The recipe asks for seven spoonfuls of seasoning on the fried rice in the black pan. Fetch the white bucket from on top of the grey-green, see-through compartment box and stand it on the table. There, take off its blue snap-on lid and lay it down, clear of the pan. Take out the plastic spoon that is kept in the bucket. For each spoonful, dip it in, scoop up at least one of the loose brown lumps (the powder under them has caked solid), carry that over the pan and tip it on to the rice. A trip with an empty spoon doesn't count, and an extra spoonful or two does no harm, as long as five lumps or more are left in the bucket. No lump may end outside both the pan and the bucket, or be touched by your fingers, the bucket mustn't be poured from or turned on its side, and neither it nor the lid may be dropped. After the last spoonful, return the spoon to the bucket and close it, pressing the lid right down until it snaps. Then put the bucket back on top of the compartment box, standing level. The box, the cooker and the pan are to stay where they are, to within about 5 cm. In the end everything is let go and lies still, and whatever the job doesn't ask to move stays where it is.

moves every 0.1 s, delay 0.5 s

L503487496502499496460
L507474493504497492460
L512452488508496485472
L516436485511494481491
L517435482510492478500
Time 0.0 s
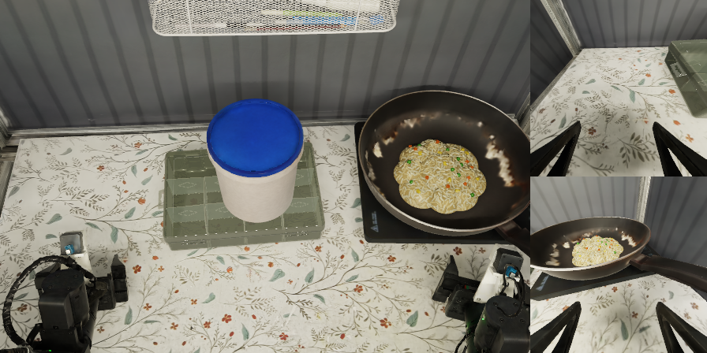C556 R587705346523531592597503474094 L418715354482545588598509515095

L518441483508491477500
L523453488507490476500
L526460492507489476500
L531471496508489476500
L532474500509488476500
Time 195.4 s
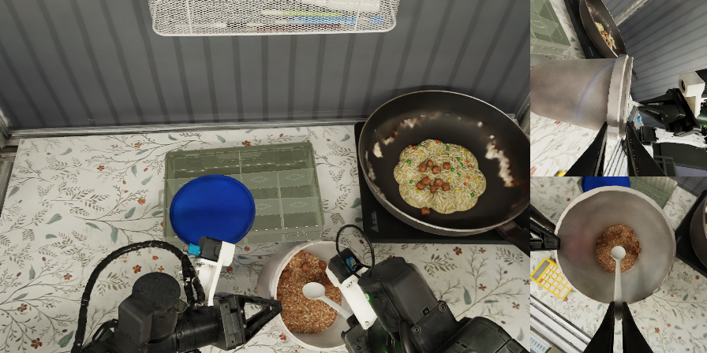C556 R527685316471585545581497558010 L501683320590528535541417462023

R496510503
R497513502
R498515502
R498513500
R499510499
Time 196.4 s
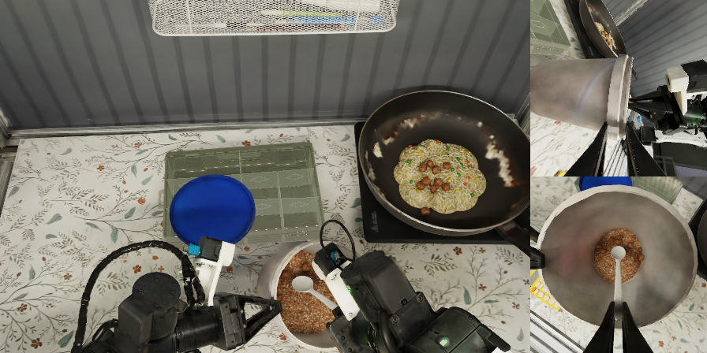C556 R524688319470584546581497558010 L501683320590528535541417462023

R500503498
hold
hold
hold
hold
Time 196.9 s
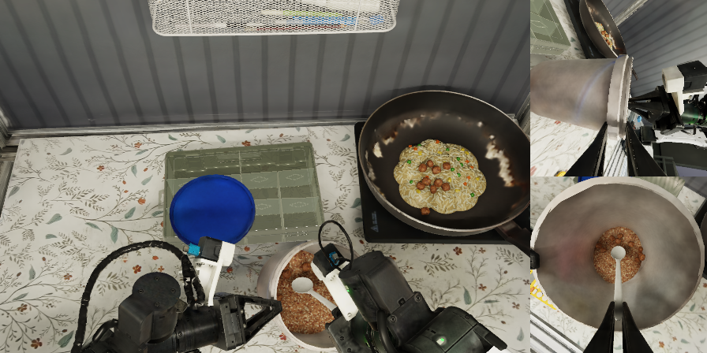C556 R524689319470584545581497559010 L501683320590528535541417462023

R500503501499500499491
R500506502498500499491
R500509505497500499491
R499510507496500499491
R498510510497500499491
R497508512498500501491
R495505512
R494504512500500503491
R492502511501499503491
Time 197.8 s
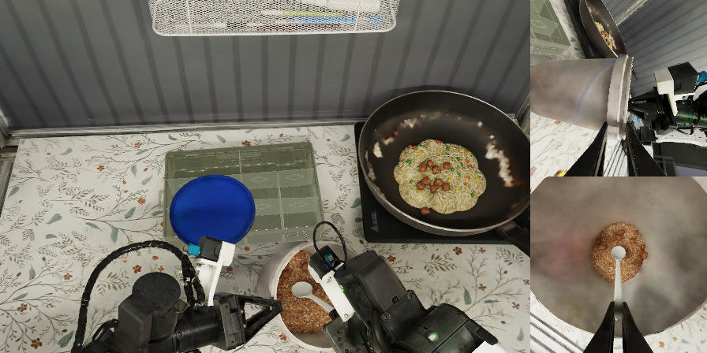C556 R524694320473587542580496560010 L501683320590528535541417462023

R492501511502499504491
R492499511503500505491
R492498512504500505491
R492497512505500506491
R492497513506500506491
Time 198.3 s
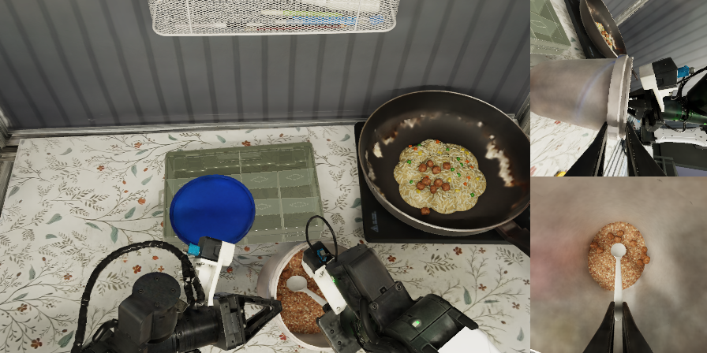C556 R522696323472586542580497560010 L501683320589528535541417463023

R492499514506500506491
R491499515506500506491
R491501516506501506491 L500500498502502501490
R492503515506501505491 L500500498503502501490
R495503511504501504491 L500500498503502501490
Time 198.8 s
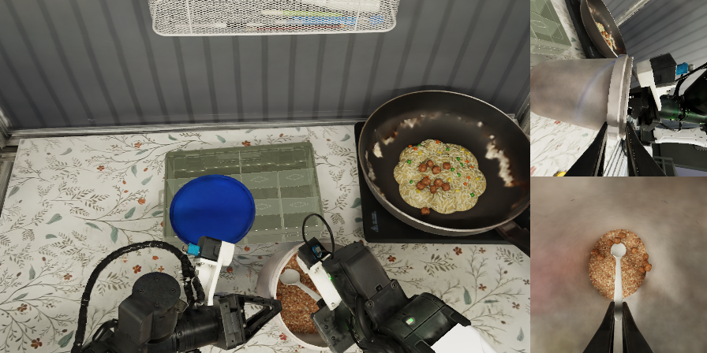C556 R520697326469584544579497561010 L501683321589528536541416465023

R497502509502501503491 L500500498503502501490
R498499507502501503491 L500500498503502501490
R499496505502501503491 L500500498502502501490
R501493503503501503491 L500500498502502501490
R501490503504501504491 L500500498502502501490
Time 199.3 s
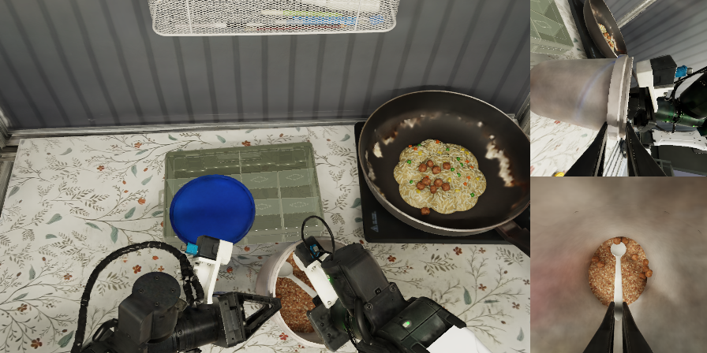C556 R517698328466581548579497561010 L501683321589528536541416466023

R502485501505501505491
R503481500506501506491
R505476497507501507491
R506472496507501509491
R506470495508501509491
